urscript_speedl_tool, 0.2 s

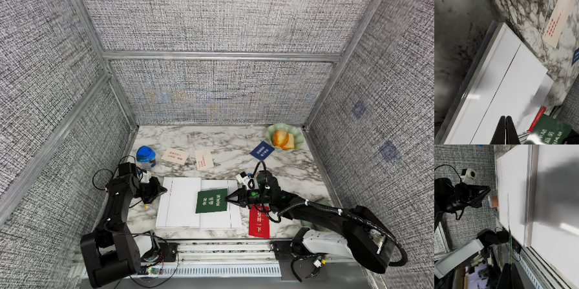R 57 730 312, -93 37 6, 37 93 -1, 1. L -227 762 365, 52 77 36, 62 -64 46, 1. Camera 868, 1 77 64, 100 -2 0

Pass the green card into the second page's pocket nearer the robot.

speedl(in_tool([-0.026, 0.004, 0.017, -0.03, -0.13, -0.05]), a=5) # right
rq_move(255) # right
speedl(in_tool([0.008, -0.087, 0.057, 0.16, -0.03, 0.08]), a=5) # left
rq_move(254) # left
